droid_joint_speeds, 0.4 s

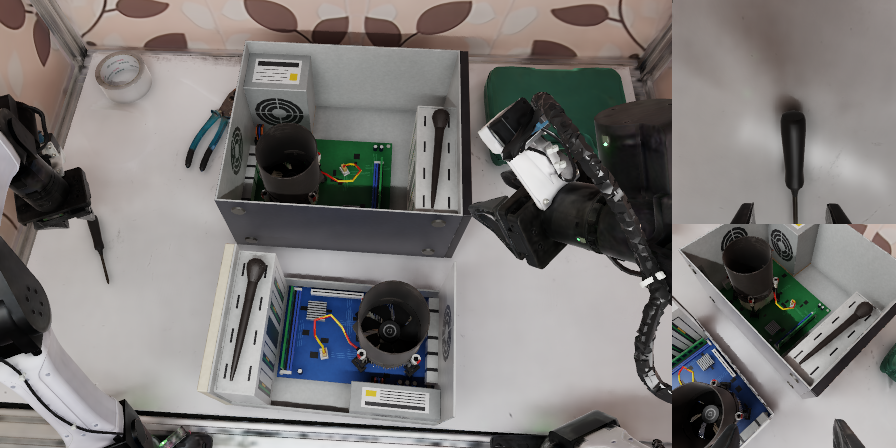R joints 23 69 92 -69 -13 -15, 257 -157 344, 54 48 -70, 68 -74 2, 49. L joints 20 115 92 -66 0 1, 362 446 73, 2 2 -100, 34 -94 -1, 36. Camera -3 1 857, 41 2 -91, 0 -100 -2

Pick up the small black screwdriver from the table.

[0.24, 0.23, 0.38, -0.24, -0.04, -0.05, 0.58, 0.00, -0.01, -0.01, 0.01, 0.00, -0.01, 0.62]
